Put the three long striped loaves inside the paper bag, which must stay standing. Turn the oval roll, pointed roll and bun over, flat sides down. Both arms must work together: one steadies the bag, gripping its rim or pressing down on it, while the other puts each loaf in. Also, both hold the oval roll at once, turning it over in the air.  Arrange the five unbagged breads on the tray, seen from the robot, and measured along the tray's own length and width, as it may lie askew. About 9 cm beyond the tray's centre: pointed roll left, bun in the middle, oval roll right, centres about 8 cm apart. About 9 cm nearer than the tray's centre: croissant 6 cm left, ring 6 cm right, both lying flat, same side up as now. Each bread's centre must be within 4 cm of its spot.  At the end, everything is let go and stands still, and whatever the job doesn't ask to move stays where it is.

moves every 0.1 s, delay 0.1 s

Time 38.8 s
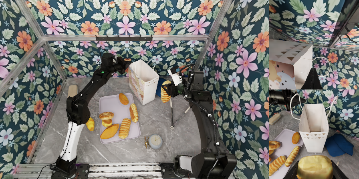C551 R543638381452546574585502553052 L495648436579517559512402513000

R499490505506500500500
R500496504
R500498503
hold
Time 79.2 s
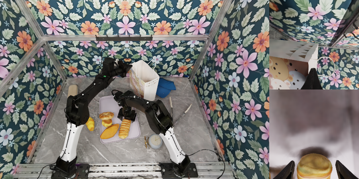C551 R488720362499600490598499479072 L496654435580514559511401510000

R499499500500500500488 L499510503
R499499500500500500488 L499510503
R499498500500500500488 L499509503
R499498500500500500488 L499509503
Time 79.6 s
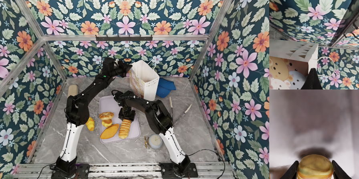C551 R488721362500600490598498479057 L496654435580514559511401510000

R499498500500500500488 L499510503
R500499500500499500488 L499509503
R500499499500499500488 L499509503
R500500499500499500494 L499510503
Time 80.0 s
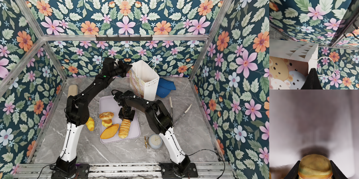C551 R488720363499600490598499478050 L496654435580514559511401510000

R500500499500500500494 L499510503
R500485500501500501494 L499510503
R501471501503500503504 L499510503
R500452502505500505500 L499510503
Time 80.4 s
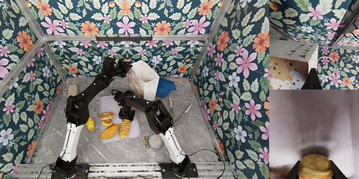C551 R488720362500599490598498478050 L496654435580514559511401510000

R500437503507500507500 L499509503
R504421505511498509500 L499510503
R509415506514497510500 L499510503
R525422505518492508500 L499510503
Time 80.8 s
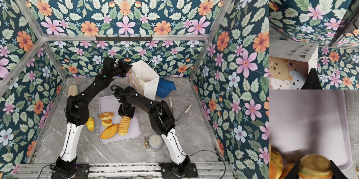C551 R488706363496600495598503479050 L496654435580514559511401510000

R537431506520489506500 L499509503
R547444507523486503500 L499509503
R549453509524484502500 L499509503
R548458511526482501500 L499510503
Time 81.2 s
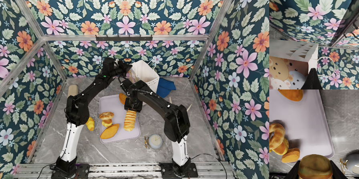C551 R499686364489599510599512488050 L496654435580514559511401510000

R545458514528481502500 L499509503
R544457516529480502500 L499509503
R543455517530480502500 L499510503
R542454517531480502500 L499509503
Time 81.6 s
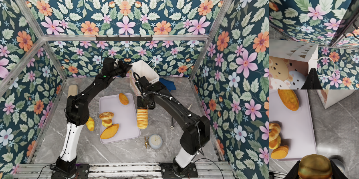C551 R514675365486595527599514505050 L496654435580514559511401510000

R541454516531479502500 L499510503
R539454515530479502500 L499509503
R537453514530478502500 L499510503
R533453514530477502500 L499509503
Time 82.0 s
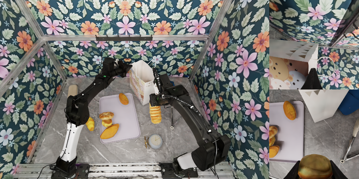C551 R531663368481587546597511521050 L496654435580514559511401510000

R531452514531476502500 L499510503
R522447518532477503500 L499510503
R515443521533478504500 L499509503
R500436527535480506500 L499510503
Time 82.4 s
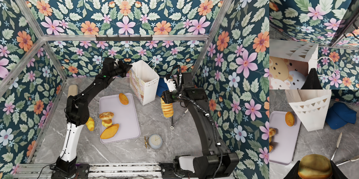C551 R545652372472575560593507535050 L496654435580514559511401510000

R491426533537483508500 L499510503
R478417541539486510500 L499510503
R480433533531490508500 L499509503
R477434536529493509500 L499510503
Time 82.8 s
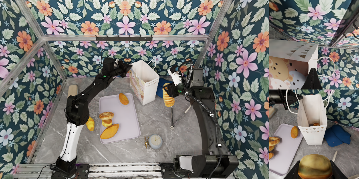C551 R544637379460557572588503547050 L496654435580514559511401510000

R472435541527496511500 L499510503
R464428550529496513500 L499510503
R473439538525497510500 L499510503
R478448534521499508500 L499509503
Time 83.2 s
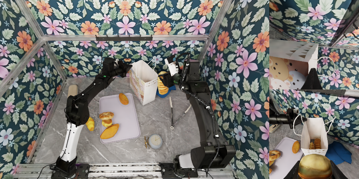C551 R536626391453542578586503551050 L496654435580514559511401510000

R480454533518501506500 L499510503
R476454538518501505500 L499510503
R481460530516501504500 L499510503
R484466530514501504500 L499510503
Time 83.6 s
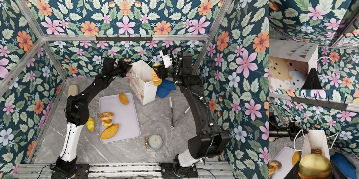C551 R529621401450534580585503552050 L496654435580514559511401510000

R483467532513502503500 L499510503
R477465538514501503500 L499510503
R481468529513501503500 L499509503
R484479527510501501500 L499510503
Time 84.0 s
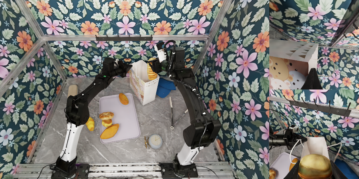C551 R523620411450532580585502552050 L496654435580514559511401510000

R485485527508502500500 L499510503
R481488531506501499500 L499509503
R483504525502500497500 L499509503
R489517517498501495500 L499509503
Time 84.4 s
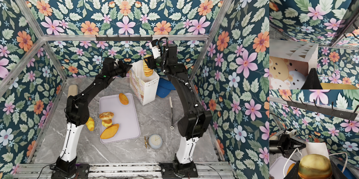C551 R518622421450533580585502552050 L496654435580514559511401510000

R494525510495501494500 L499510503
R496524507496500493500 L499509503
R495523507496500493500 L499510503
R495524506496499492500 L499509503
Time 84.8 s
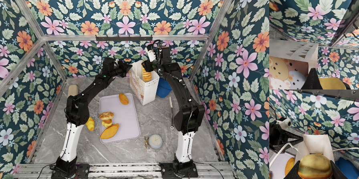C551 R516637424454548575586503551050 L496654435580514559511401510000

R495525507496499492500 L499510503
R495527507496499492500 L499509503
R496521506497499493500 L499509503
R496521506497499493500 L499510503
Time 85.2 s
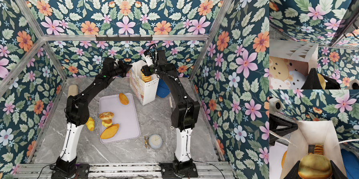C551 R515652425459561568586502550050 L496654435580514559511401510000

R495522507497499493500 L499509503
R495514507499499495500 L499509503
R495515507498499495500 L499509503
R496513507499499495500 L499509503
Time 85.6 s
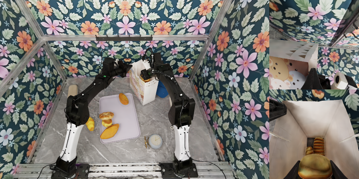C551 R515664425464571560586501550050 L496654435580514559511401510000

R496510507500498495500 L499509503
R495509506500498496500 L499510503
R495506506501498497500 L499510503
R495502506502499498500 L499509503
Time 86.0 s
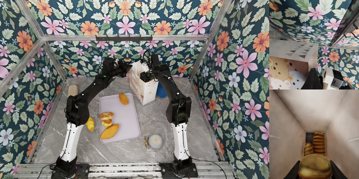C551 R515672426467577555586501551050 L496654435580514559511401510000

R495500506503499498500 L499510503
R495498507503499498500 L499510503
R495498507503498498500 L499510503
R495499507503498499500 L499509503
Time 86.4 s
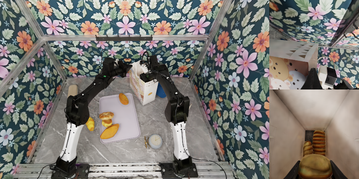C551 R515675426469580552586500550050 L496654435580515559511401510000

R495500506503498499500 L499509503
R495498506503498499500 L499509503
R495495506504499499500 L499510503
R495493506505499500500 L499509503
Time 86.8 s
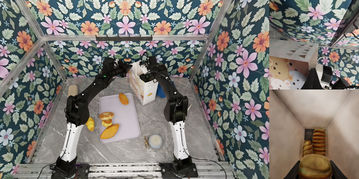C551 R515678426470581550586500551050 L496654435580515559511401510000

R495491505505499500500 L499509503
R495491505505498501500 L499509503
R495491506505498501500 L499509503
R496491506505499501500 L499509503
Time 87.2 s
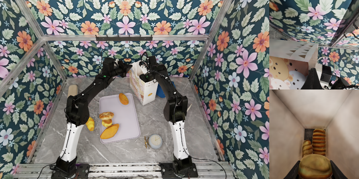C551 R515678426471581550586499551050 L496654435580515559511401510000

R496491505505499501500 L499509503
R497492505504499501500 L499509503
R499494503 L499510503
R500495501 L499509503
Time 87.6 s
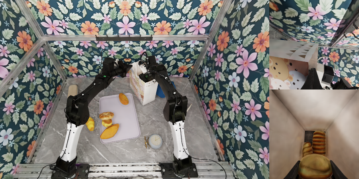C551 R514677427470580552586498552050 L496654435580515559511401510000

R500496500 L499510503
R501497500 L499510503
R501497500 L499509503
R500497499 L499510503
R501497499 L499509503
R501497499 L499509503
R501497499 L499510503
R500497499 L499509503
R500498499 L499509503
R500497499 L499509503
R500498499 L499509503
R500498499500500500514 L499509503
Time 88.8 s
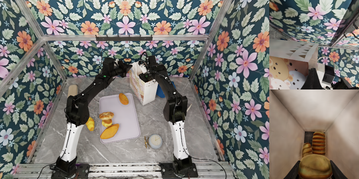C551 R513677427470579553585498552050 L496654435580515559511401510000

R500498499500500500511 L499510503
R500498499500500500507 L499509503
R500498499 L499509503
R500498499 L499509503
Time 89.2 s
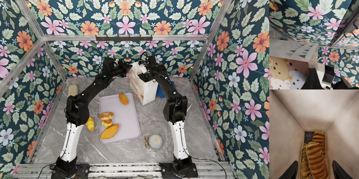C551 R513677427470579553585498552061 L496654435580515559511401510000

R500498499 L499509503
R501484499504500503500 L499509503
R501471498508500505500 L499510503
R501457498512500507500 L499509503
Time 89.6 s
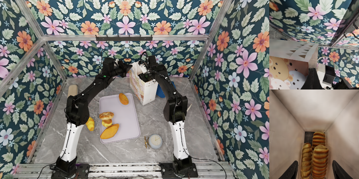C551 R513676427469579553585498552061 L496654435580515559511401510000

R499448500515500509500 L499509503
R500458504513500508500 L499509503
R501463505512501509500 L499509503
R501467506511501509500 L499509503
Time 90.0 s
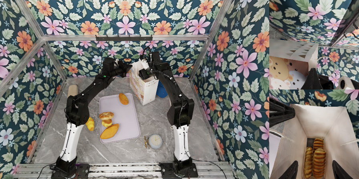C551 R513658425464568563585496553061 L496654435580515559511401510000

R501472505509501508500 L499509503
R505467498510501508500 L499510503
R509464491510501508500 L499510503
R511467488509501507500 L499509503
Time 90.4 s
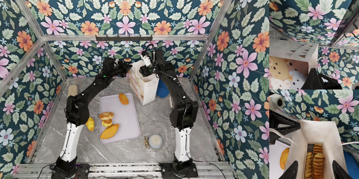C551 R514649423460560569585497553061 L496654435580515559511401510000

R515473483506501505500 L499509503
R518485477503500503500 L499509503
R522497471499500501500 L499510503
R516502481 L499509503
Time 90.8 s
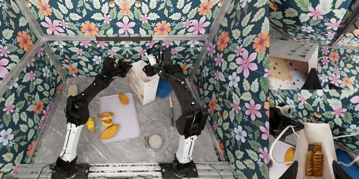C551 R520639415458555572586497552061 L496654435580515559511401510000

R516502481499500500500 L499509503
R516505476497499499500 L499510503
R521509469495499498500 L499509503
R517506477496499499500 L499510503
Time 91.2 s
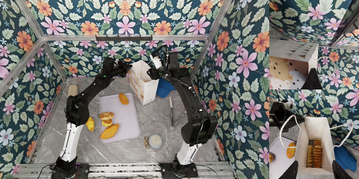C551 R526637406458555572586498551061 L496654435580515559511401510000

R516506475496499500500 L499509503
R516509472494498500500 L499509503
R520514466492498500500 L499509503
R515512475493498500500 L499510503
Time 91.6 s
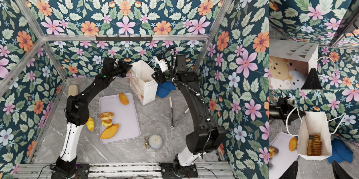C551 R532635397459556571586498551061 L496654435580515559511401510000

R508513474490496507500 L498501503
R501516473487494514500 L497493502
R497522474483493519500 L496484501
R491521477483493523500 L496476501
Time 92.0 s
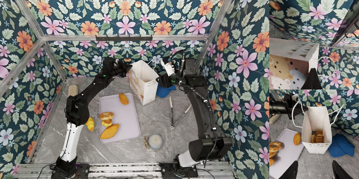C551 R536634388454557568585506553061 L496654434579517558512402513000

R484517482483493525500 L495468502503499499500
R481516486483493526500 L495461504505498498500
R480513490484493527500 L494461507508498497500
R480512491485493527500 L493462509511497496500
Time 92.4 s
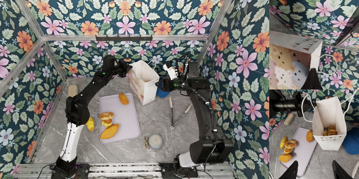C551 R534638382438555557578531555061 L496654432580526555516404522000

R480510493486493528500 L492462510513497495500
R480507494487493528500 L492461511513497495500
R480505495487493528500 L493461511513497495500
R481504496487493528500 L492461511513496495500
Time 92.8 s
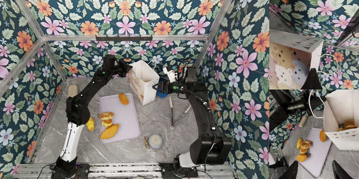C551 R529641378424545546564556552061 L497654432580527554517404524000

R482504496487493528500 L493462511514496495500
R482503495488493528500 L493463510514497495500
R482502495488493527500 L495464509513497495500
R482500495489493527500 L497467507512498495500
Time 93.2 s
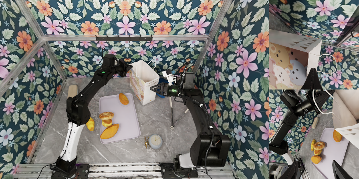C551 R525644376412529539545577545061 L497652432580526554516404522000

R482498496490493527500 L497475506510498496500
R482497495491492525500 L497484505507499497500
R487493497494494519500 L497490503504499498500
R489490498497494517500 L498494501
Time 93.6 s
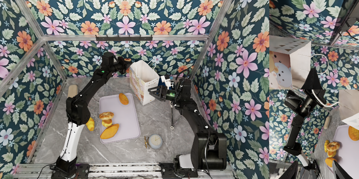C551 R520646374406511533523590536061 L496646434580518557513402514000

R491495500496495515500 L500497500
R490505500493496515500
R492508501492497512500
R492506500493498512500
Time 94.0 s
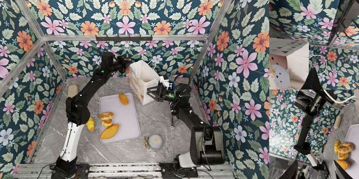C551 R518643373404498527508594534061 L496645434580517558512401512000

R493505501494499513500
R495507503494500510500
R498508506494501507500
R500505507496503505500
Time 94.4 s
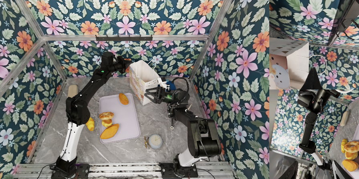C551 R515643371403491523498595531061 L496645434580517558512401512000

R500507509496503504500
R500510510495504503500
R500512511495504503500
R500512510495504502500
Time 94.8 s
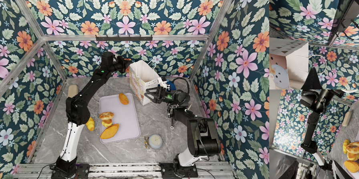C551 R515642370403489523496595532061 L496645434580517558512401512000

R501509508496503502500 L500502499
R501504504
R500501502
hold
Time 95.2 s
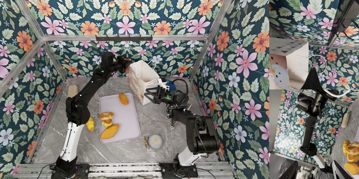C551 R516645373404488526495596528061 L496645434580517558512401513000

hold
hold
L488501491500500500540
L477501483500500500540
L467496474501500500540
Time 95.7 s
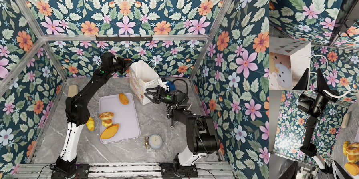C551 R516645373404487527495596528061 L495648433579519558513402515027

L461482471504501500520
L462485470504502500512
L477487478505503500500
L481493476505505503500
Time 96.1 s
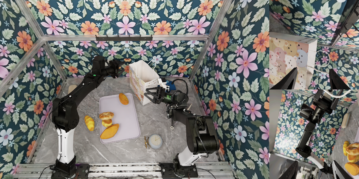C551 R516645373404487527495596528061 L482649425577522559513403519058

L482497472504508506500
L479503466501509509500
L479509464499511514500
L482517463496512518500
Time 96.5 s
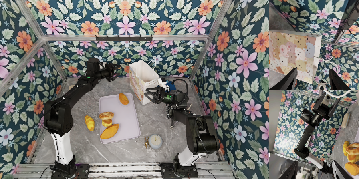C551 R516645373404487527495596528061 L476650418579527556519404519058

L488528461493514521500
L491538460490515523500
L491538461489516524500
L490533461490516523500
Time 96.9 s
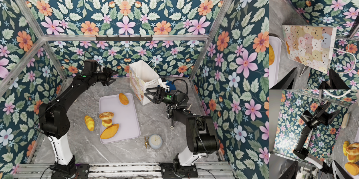C551 R516645373404487527495596528061 L471657409577546545539411523058

L490533462490516523500
L489542462488515524500
L488547462487514525500
L488551463486514526500
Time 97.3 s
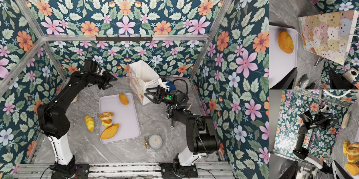C551 R516645373404487527495596528061 L468662399570563532559423522058

L489553462485515526500
L489552462484515526500
L487549462485514526500
L486547461485514526500
